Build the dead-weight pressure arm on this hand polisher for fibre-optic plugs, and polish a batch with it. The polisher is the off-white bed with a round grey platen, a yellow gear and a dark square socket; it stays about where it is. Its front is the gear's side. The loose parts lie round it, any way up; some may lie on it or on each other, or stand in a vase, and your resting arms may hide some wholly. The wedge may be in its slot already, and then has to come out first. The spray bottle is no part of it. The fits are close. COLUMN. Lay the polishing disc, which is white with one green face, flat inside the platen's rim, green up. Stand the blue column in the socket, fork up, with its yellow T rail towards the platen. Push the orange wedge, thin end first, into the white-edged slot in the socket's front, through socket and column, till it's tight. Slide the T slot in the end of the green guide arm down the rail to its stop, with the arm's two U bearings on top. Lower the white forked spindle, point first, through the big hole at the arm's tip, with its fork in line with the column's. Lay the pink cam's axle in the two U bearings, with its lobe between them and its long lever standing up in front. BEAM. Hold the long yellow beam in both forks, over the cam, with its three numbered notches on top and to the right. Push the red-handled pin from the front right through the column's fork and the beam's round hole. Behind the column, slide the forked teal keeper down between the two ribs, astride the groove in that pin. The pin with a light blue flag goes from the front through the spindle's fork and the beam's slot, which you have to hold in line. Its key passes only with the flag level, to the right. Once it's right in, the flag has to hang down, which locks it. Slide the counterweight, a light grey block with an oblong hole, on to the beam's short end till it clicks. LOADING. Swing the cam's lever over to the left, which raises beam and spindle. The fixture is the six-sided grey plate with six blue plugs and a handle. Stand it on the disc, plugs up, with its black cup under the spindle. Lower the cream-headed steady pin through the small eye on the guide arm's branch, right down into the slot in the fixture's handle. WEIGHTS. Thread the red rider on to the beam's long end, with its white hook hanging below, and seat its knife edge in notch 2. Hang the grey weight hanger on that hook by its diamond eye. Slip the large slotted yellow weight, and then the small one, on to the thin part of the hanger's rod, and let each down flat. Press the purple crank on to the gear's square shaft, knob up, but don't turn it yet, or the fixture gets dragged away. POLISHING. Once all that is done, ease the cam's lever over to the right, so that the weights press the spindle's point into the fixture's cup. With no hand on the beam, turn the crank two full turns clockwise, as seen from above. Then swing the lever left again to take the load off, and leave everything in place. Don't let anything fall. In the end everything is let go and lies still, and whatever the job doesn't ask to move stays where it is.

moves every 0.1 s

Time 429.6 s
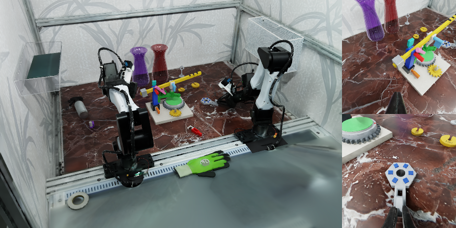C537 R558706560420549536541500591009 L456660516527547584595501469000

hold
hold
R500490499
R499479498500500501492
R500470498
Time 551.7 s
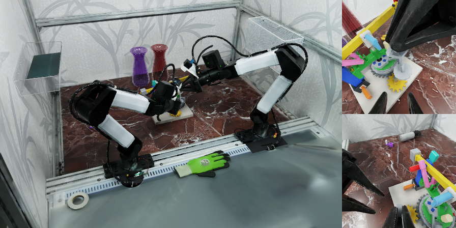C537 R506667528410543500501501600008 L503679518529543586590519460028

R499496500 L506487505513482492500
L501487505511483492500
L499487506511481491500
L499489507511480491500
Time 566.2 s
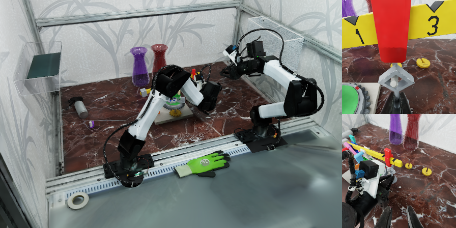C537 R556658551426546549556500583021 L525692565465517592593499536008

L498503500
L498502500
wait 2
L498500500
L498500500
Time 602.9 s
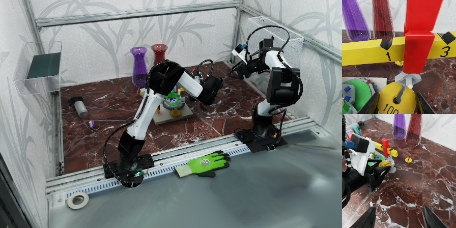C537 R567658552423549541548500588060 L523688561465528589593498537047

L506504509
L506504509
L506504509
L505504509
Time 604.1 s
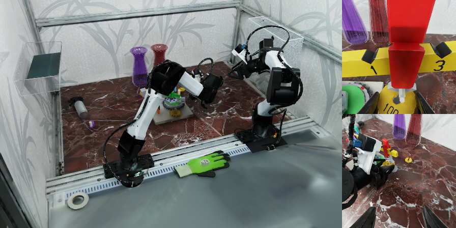C537 R567658552423549541548500588060 L524688564465528589593498537047

L504504503
L502503502
hold
hold
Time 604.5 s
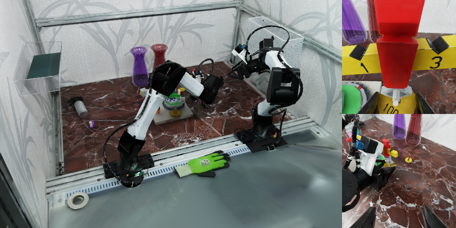C537 R567658552423549541548500588060 L525689565465529589593498537047

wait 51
L499501500
L499502500
L499503501500499500490
L499504501
L499505501
L499505501
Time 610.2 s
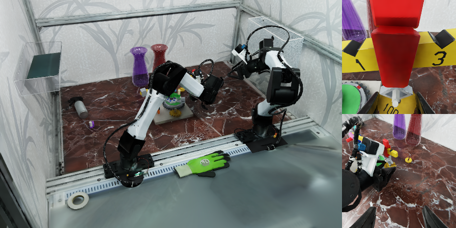C537 R567658552423549541548500588061 L525690565465529589593499537047

L499505501
L500506501
L500507500
L500508500
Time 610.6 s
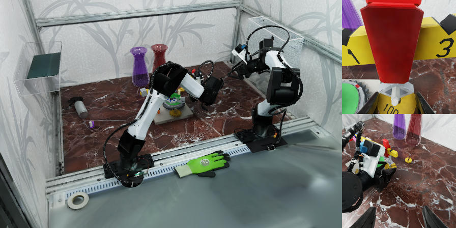C537 R567658552423549541548500588061 L525692566465529589593499537047

L499508500
L499508500
L499509499
L498510499
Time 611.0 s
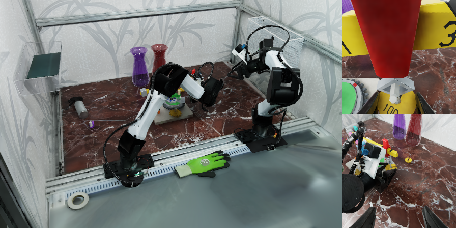C537 R567658552423549541548500588061 L525693566465529589593498537047

L498511499
L498509498
L497508498
L497506498
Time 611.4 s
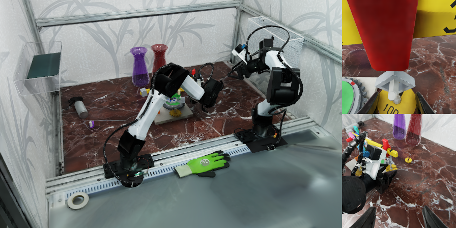C537 R567658552423549541548500588061 L526695566465528589593498537047

L497505498
L497505497
L497506497
L497505497
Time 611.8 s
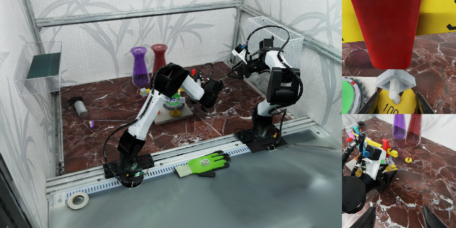C537 R567658552423549541548500588061 L525695566465529589593498537047

L497504498
L498502499
hold
hold
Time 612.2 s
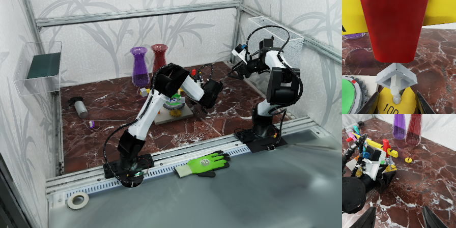C537 R567658552423549541548500588061 L525696566465529589593498537047

R496494510499497497500 L499499500
R493487520498495494500 L500498501
R488482532498493490500 L500498501500500500517
R486481538499492488500 L500498500500500500517
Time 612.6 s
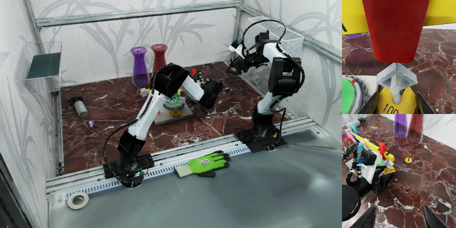C537 R564656560424555535543502590061 L525696566465529589593498537055

R487486534499492488500 L500498500500500500516
R486491532499492488500 L502497497
R484496532499492487500 L504496493
R483499531498491487500 L505496490
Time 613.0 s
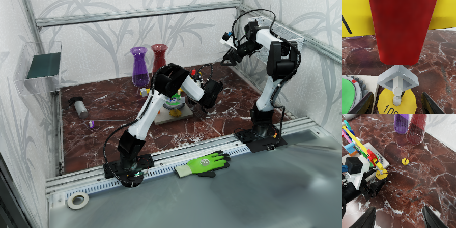C537 R558653572428564526534500594061 L525696565464528589592497538063

R481504531498491487500 L507494485
R480507530498491487500 L508492481
R479509527498491488500 L509490479
R477513525499490488500 L506478478498503500500
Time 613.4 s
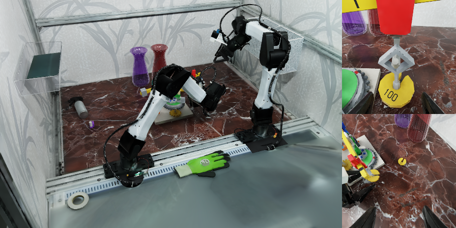C537 R551656583434573518524498597061 L527697561465529589593499537063

R476517524499490487500 L502465477497504497500
R476518522499490488500 L500456478497505496500
R475521520499490488500 L496449484496507493500
R476524518499490488500 L492453487493510493500
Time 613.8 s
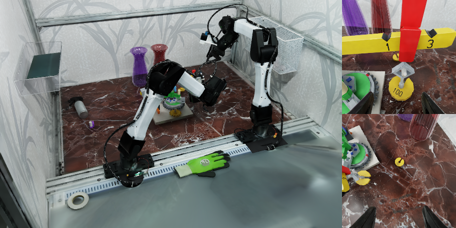C537 R542662591441580511514497599061 L526685556469531590594495535063

R476524515499490488500 L488459490491511494500
R475527513499490488500 L484462488491512496500
R475530511499489488500 L480465487491513498500
R476530509499490488500 L480469484492514500500
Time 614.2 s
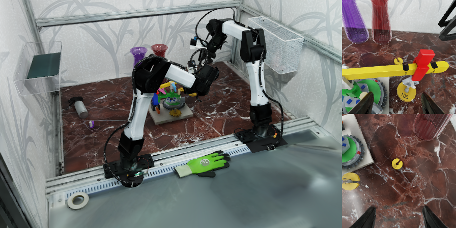C537 R532671597449586505503496600061 L519673553478538590596490528063

R477533507499489488500 L481469481493516501500
R477534504499489488500 L481470478494517501500
R478534502499489489500 L481472477495517502500
R478536500499489489500 L480474475496517503500
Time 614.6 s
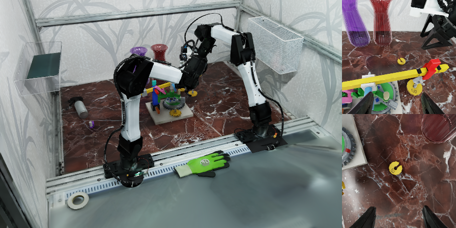C537 R523681599457590500492496600061 L511664547488541590598490517063

R479537498499489488500 L480477473497518504500
R480536497499490489500 L480481472498518504500
R481538494499489489500 L480483470500518505500
R483538491499489489500 L482485470501518505500
